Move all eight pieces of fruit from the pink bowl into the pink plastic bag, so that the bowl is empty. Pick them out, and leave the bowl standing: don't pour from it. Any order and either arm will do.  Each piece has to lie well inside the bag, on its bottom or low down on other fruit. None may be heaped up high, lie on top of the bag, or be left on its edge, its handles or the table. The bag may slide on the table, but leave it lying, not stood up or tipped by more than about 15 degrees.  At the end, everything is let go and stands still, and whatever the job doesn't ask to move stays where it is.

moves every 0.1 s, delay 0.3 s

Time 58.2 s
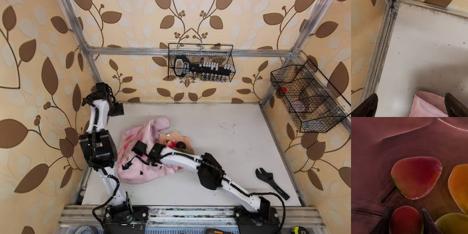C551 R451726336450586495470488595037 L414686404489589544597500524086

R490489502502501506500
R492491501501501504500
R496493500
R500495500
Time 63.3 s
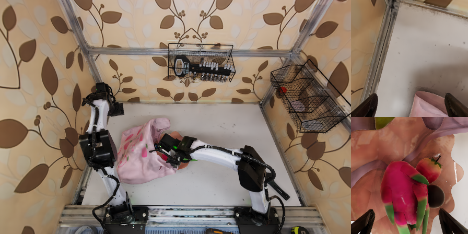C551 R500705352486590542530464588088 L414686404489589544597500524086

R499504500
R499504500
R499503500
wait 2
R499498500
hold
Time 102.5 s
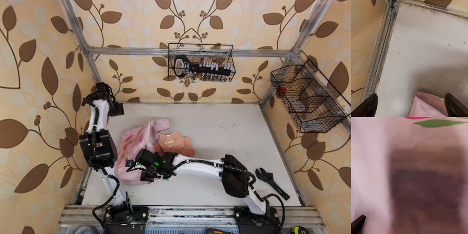C551 R463705335452581535509465593090 L414686404489589544597500524086

R498501500
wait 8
R498496504496495506500
R497492508493490512500
R503492514490489515500
R509488518489490516500
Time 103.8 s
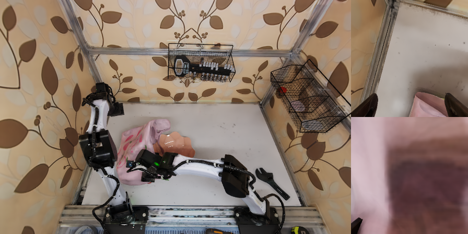C551 R463706334453581534509466594090 L414686404489589544597500524086

R512486518492495512500
R514487515496499508500
R508488506498500505500
R503491498499499504500
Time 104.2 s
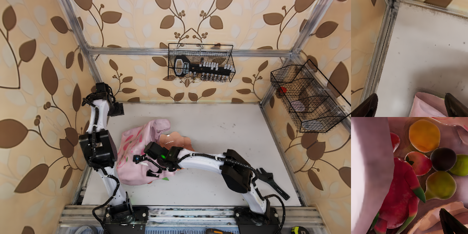C551 R467710340448581525506474596090 L414686404489589544597500524086

R498490494499497504500
R498490494499497504500
R498490494499498504500
R499490494499498504500
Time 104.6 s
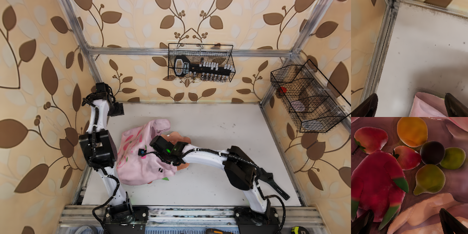C551 R471709346446580524510477597090 L414686404489589544597500524086

R499490495499498504500
R498491497500498503500
R498494499
R499499500
R500502500
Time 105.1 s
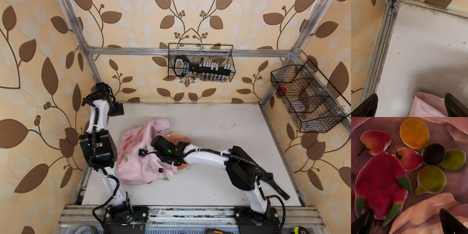C551 R471707345443579523508478597090 L414686404489589544597500524086

R500502500
R500502500
R500502500
R500502500
R500502500
R500502500
R500502500
R500502500
R501510491500501492500
R501519482501501484500
R486522478501500486500
R472527480501500490500
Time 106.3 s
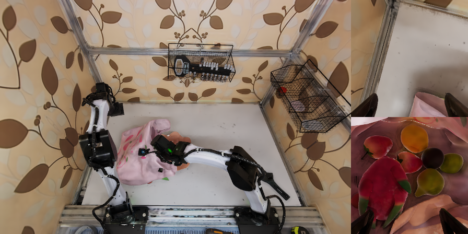C551 R471706344442578522508478597090 L414686404489589544597500524086

R473535489500501494500
R477536497499502496500
R485533503499503497500
R486527506500503498500
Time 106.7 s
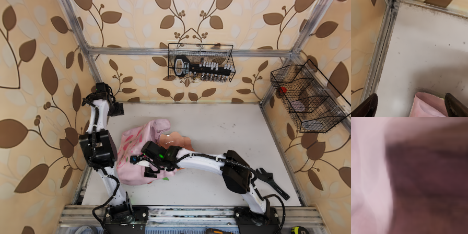C551 R462708336446581522501475597090 L414686404489589544597500524086

R491521507500503499500
R493518508500503499500
R496514507500503499500
R497512506500503499500
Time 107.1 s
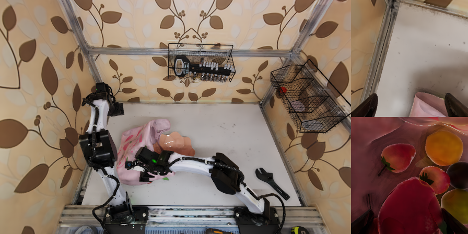C551 R457716335448583520500476597090 L414686404489589544597500524086

R498510506500503499500
R499510506500503499500
R499511506500503499495
R499512506500503499495
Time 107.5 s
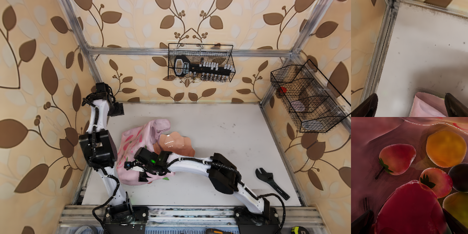C551 R456717335448583520500476597090 L414686404489589544597500524086

R499510505500503499492
R501508502500502498492
R502506500499501498492
R503505500499501498492
R504504500499500498492
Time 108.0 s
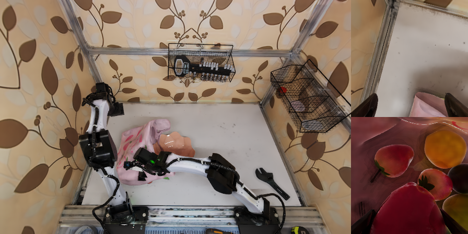C551 R455719336448582522501475597082 L414686404489589544597500524086

R503504499499500498492
R503504498500500498492
R503504498500500498495
R503504499500500498495
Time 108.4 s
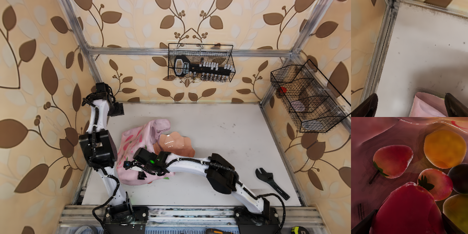C551 R455719337448582522502476597075 L414686404489589544597500524086

R504504499499500498506
R503504499
R503504499
R503504499
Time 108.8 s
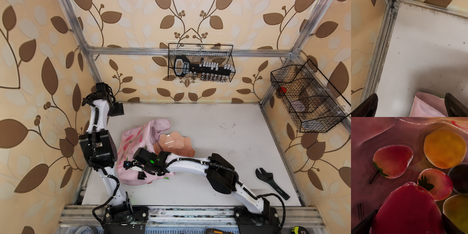C551 R455719337448582522502476597074 L414686404489589544597500524086

R503503499
R502502493498494496500
R501500488497488493500
R492496489497485495500
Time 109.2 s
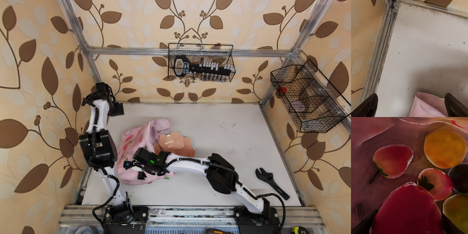C551 R455719337448583522502476597074 L414686404489589544597500524086

R484492490498483498500
R480492490498484501500
R478493491498486503500
R477492495499491505500
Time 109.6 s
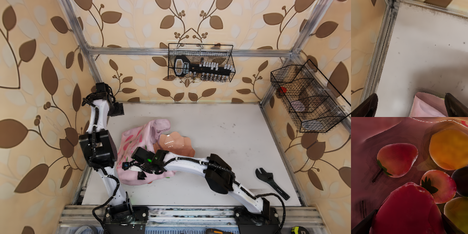C551 R454719336452586518495476597074 L414686404489589544597500524086

R475489498500495508500
R480490499501496508514
R485490499501497507511
R488489499501497506506
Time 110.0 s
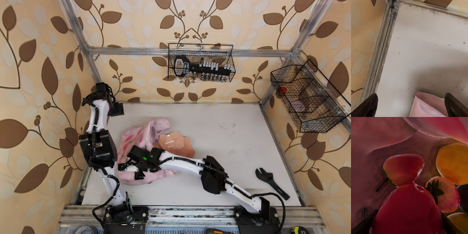C551 R450719335452587513486478596074 L414686404489589544597500524086

R487486499501497507500
R487485499501497507500
R488485499501497507500
R488486499501497507500
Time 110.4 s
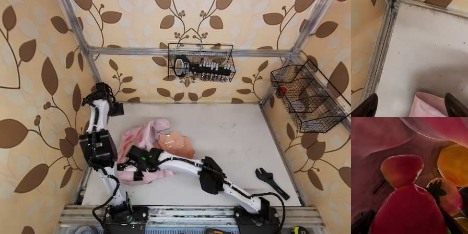C551 R448720336452587513486478596086 L414686404489589544597500524086

R490487500501498506500
R492489500501499505500
R495491500501499503500
R497492500
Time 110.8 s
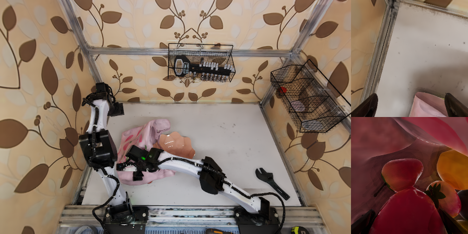C551 R447719335449585512485477596086 L414686404489589544597500524086

R498493500
R500495500
R501497500
hold
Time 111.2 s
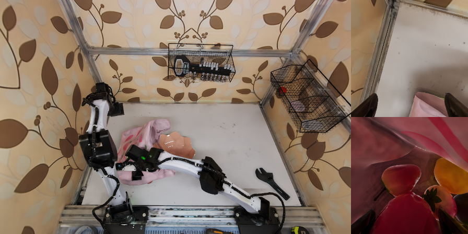C551 R445718335447584512485476596086 L414686404489589544597500524086

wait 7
R508489498499501499500
R515479496499502498500
R524466494495512498500
R527453494493522500500
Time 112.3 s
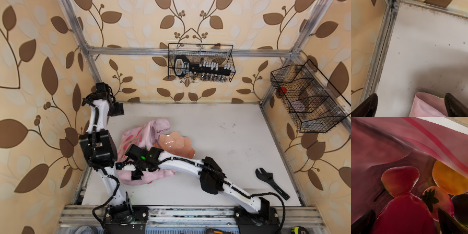C551 R445717335446584512485476596086 L414686404489589544597500524086

R527457494488535501500
R527469495485545500500
R527488495482550498500
R529502495481552495500
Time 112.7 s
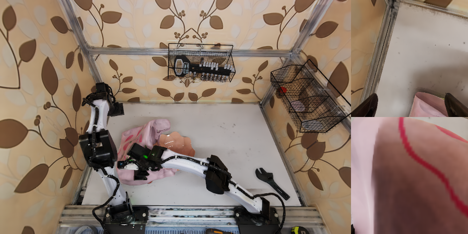C551 R451712333450586512490481598086 L414686404489589544597500524086

R530507495481552494500
R529504496482552495500
R525500496483552497500
R522500496483552498500
